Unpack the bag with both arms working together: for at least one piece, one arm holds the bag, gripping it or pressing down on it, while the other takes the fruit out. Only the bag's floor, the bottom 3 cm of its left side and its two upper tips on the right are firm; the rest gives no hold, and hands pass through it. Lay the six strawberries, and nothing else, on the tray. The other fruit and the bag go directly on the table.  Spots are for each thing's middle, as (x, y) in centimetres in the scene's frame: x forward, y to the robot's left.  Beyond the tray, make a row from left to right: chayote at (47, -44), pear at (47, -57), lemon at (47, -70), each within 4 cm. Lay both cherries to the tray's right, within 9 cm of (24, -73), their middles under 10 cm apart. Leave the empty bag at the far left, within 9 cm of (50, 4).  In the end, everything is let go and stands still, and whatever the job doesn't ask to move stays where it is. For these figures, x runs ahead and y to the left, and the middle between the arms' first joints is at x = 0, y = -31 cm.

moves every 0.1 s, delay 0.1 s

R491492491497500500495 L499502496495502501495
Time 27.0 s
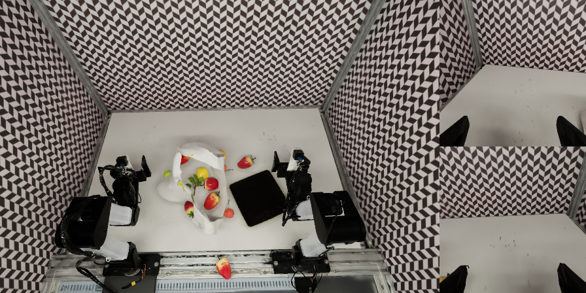C557 R563708375499510600600503501092 L406710371482511598598500518092

R483485481493500501495 L498504492491504501495
R469482465484500502490 L497506485484507502490
R462491453474502502490 L497512480478510502490
R459515447460504500490 L500522476471514503490
R462534445450506496491 L502529476468517502490
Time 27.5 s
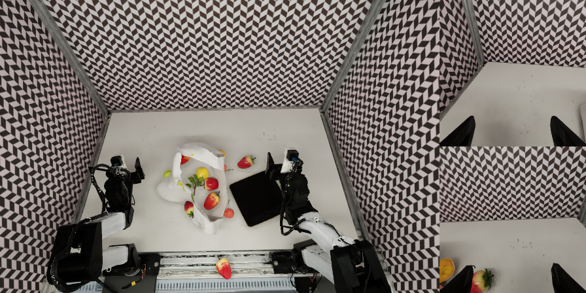C557 R550693365492513599599507508078 L403706367484519597599503516077

R464539438446508493494 L505534474466520501490
R466530430447508492500 L507535472466522500490
R469516426451509492500 L510531470468524499490
R473510425454511491500 L511525469470525498490
R479509427457511490500 L512519471476524497490
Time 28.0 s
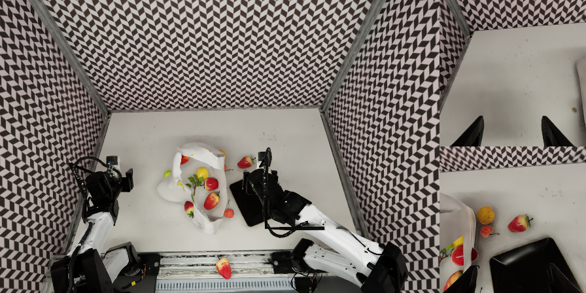C557 R522695343486566574599511509071 L399714358501554584600507495056

R484507429459512490500 L513515474480522496490
R492505440466511491500 L515514480486517496490
R494502449472509493500 L514509487491512497490
R505503465481507494500 L512503492496508498490
R510503478488506495500 L507498497499505498490
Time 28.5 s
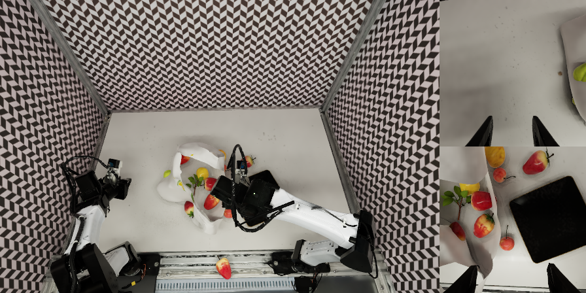C557 R511695325494588546600506501071 L401718352514567573598502479039

R513502488493504496500 L506496500500504498491
R509500493496503497500 L505495501501503498495
R507498496498502498500 L503495501
R505498497 L502497501
R504498498 L501498500
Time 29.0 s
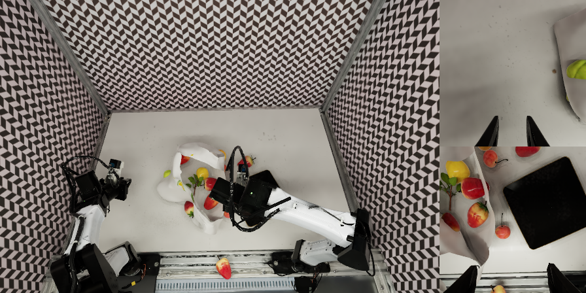C557 R513696321498592540600504496071 L403718351518567572597501476029

R503499499
hold
hold
hold
hold
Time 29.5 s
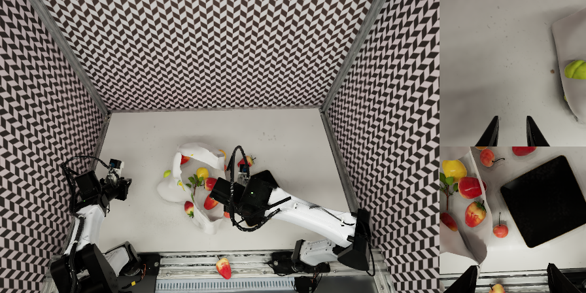C557 R513696321499592539600503495071 L403718351518567572597500475029

hold
R503504513498506503500
R507509525496513506500
R513518546492524511500
R514526560489531516500
R514531567487535518500
R511532569486535520500
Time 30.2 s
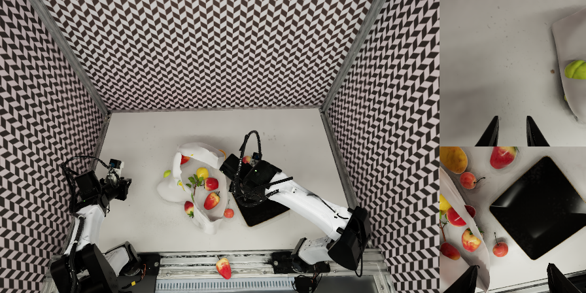C557 R522702338502596529592510461071 L403718351518567572597500475029

R505529571487535519500
R502526573487535517500
R500527572487536512500
R500530569485536507500
R501527554485532502500
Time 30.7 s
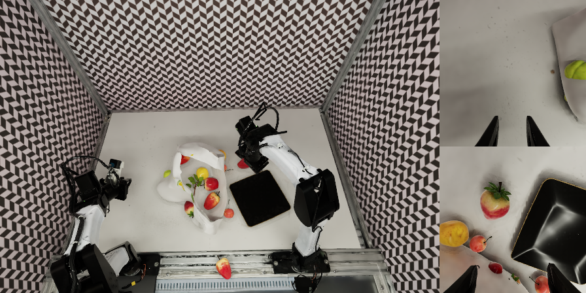C557 R525713368497599515564513424071 L403718351518567572597500475029

R504524538485528499500
R506515512488518499500
R507507496491511499500
R507503487492506499500
R505502491495503499500
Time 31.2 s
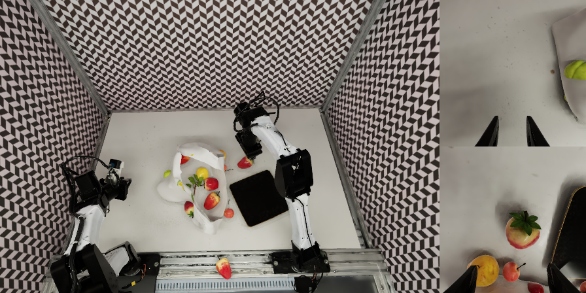C557 R525720382499600504541504409071 L403718351518567572597500475029

R504502495496502500500
R504503496497501500500
R503503497
R502503498
R501503499
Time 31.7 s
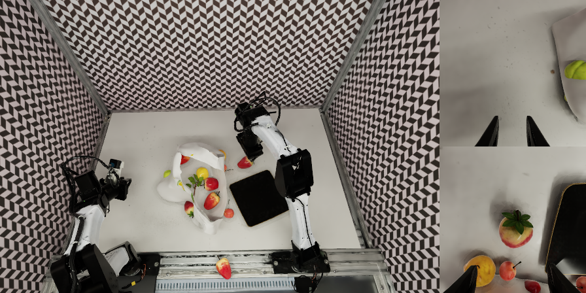C557 R525720381499600502539502408071 L403718351518567572597500475029

R501503499
R501503500
R501503500
R500503500
hold
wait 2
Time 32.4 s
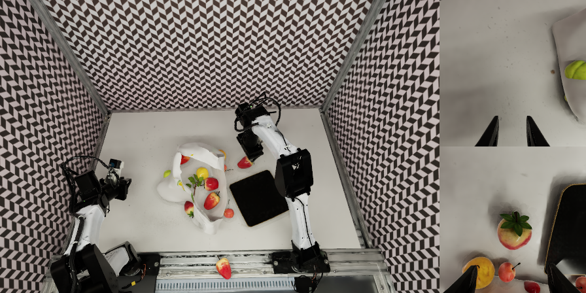C557 R526720381499600501539501408071 L403717351518567572597500475029

hold
R500513499500501500500
R499526499500503500500
R499540499500503500500
R497543503502503501500
R495537508504502502500
R495530510505502502500
